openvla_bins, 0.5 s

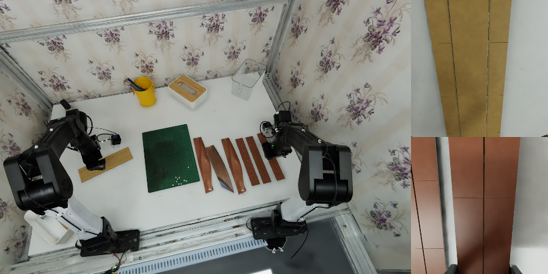R 277 75 928, 0 39 92, 97 -23 10, 35. L -434 90 893, 1 52 86, 49 75 -46, 87. Camera 877, -1 -51 -86

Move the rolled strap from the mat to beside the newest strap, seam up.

128 132 135 128 128 128 88 128 128 128 128 128 128 252
